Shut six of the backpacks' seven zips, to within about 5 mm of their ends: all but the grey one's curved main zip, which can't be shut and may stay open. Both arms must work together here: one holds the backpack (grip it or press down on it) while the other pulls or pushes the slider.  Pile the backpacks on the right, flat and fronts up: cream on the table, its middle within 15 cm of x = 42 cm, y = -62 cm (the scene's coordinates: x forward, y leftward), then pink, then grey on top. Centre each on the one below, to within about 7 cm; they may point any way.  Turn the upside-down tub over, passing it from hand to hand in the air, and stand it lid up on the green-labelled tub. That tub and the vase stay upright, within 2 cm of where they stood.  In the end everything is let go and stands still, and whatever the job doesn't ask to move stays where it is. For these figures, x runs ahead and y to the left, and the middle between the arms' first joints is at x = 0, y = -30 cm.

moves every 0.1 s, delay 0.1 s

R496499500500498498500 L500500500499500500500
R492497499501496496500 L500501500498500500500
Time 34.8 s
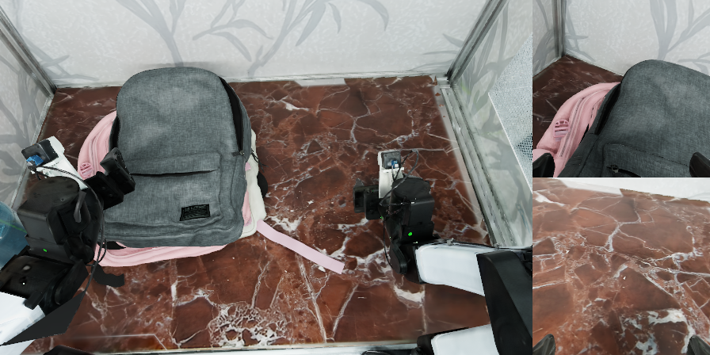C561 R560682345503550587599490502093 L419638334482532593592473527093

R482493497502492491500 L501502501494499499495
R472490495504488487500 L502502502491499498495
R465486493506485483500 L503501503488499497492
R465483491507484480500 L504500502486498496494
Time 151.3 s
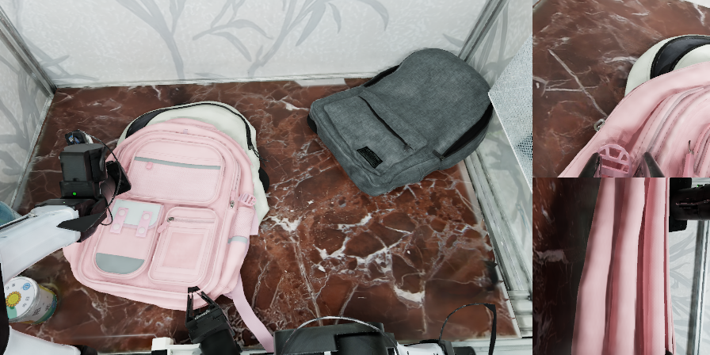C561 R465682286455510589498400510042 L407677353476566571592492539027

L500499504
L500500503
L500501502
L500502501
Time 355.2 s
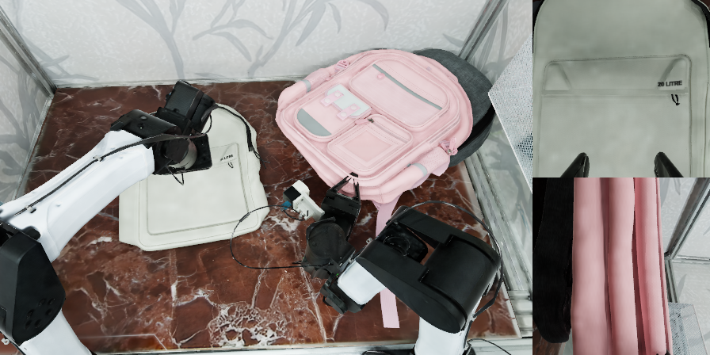C561 R542666335546498589496400500039 L459664354494590544599498517042

R511515494502507507490 L520519517501494501493
R511514494501507506490 L516516514501494502493
R511513494501506505490 L512512513501495502500
R511514493501506505490 L511510512501495502500
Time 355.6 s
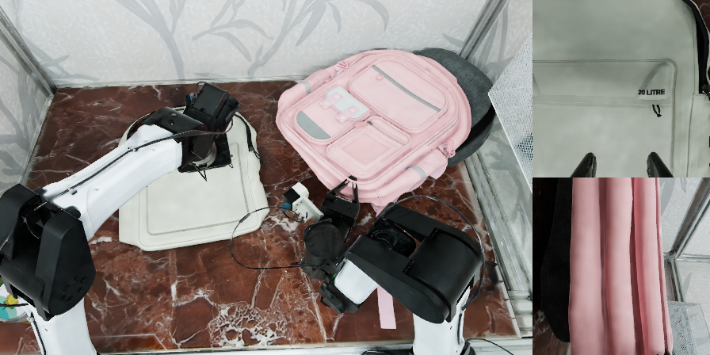C561 R542668335547499588498400499039 L465669358494590543598498520035

R511515493500506505490 L508509509501496502500
R511514493500506504490 L505509507500496503500
R511512493500506504490 L502508505500496503500
R511512493500506504490 L502507506500497503500
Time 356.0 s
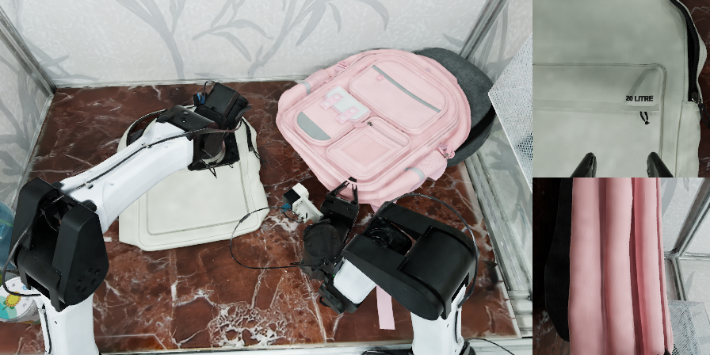C561 R542669335547499588499400499040 L468671360494590543598497521035

R511513493500505504490 L502508504499497503500
R511513494500505503490 L504509505499497503500
R510513494500505503490 L504510504499497504500
R510512494500505503490 L501510502499497504500
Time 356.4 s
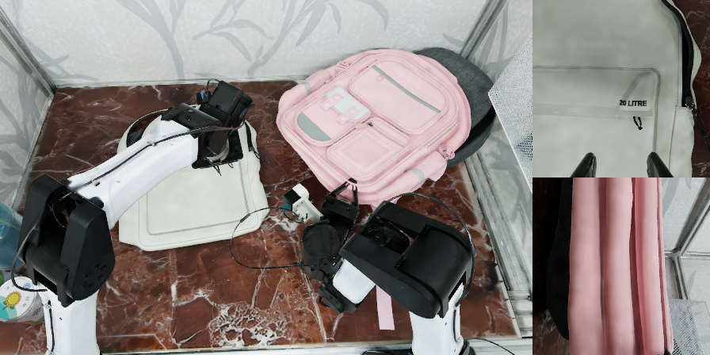C561 R542670335548499588500400499040 L470672361494590543597496522035

R510510494500505503490 L498508500499497504500
R510510494500505503490 L496506500499497504500
R510509494500505503490 L496506501499498504500
R510509494500504503490 L496506501499498504500
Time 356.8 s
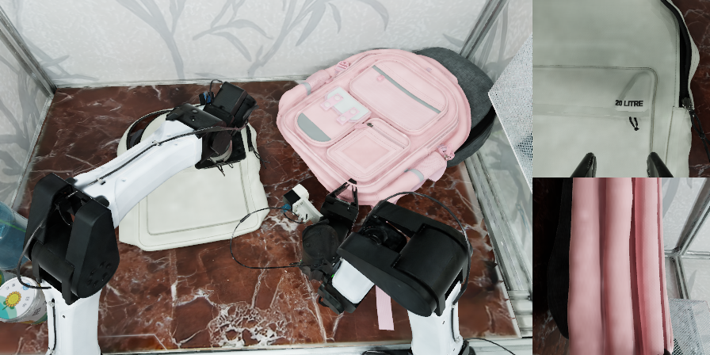C561 R542671335548499588500400499040 L471672361494590543597496522035

R510509494500504503490 L496506501499498504500
R509508494500504503490 L497505500499498504500
R508507495500504502490 L497503500
R506504496500503502490 L499501500
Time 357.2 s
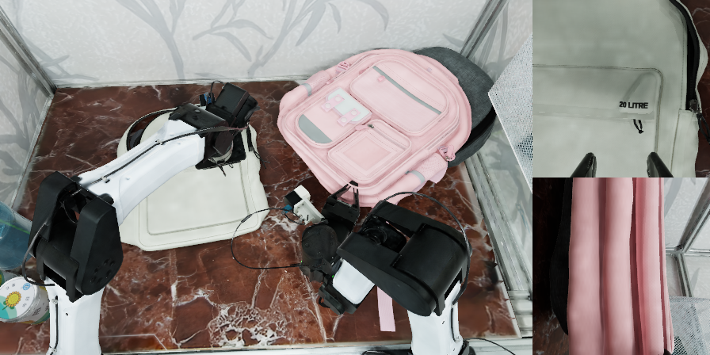C561 R544672334550501587501400500040 L470674362490590542597500524035

R505502498
R504500498
R502499499
R502498500
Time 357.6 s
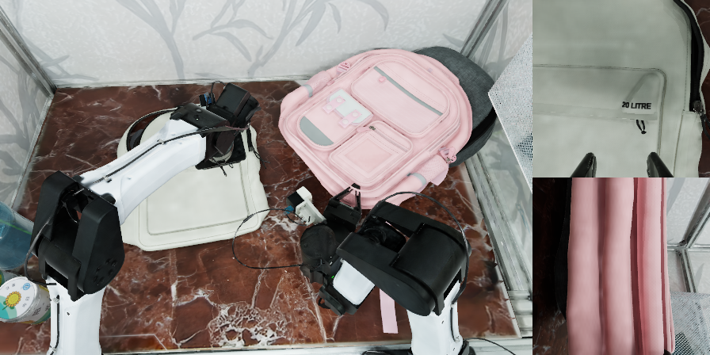C561 R544673333551501586503400500040 L470674362489590542597500524035

R501498500
R501498501
R501498501
R500497501
R500497501
R500498501
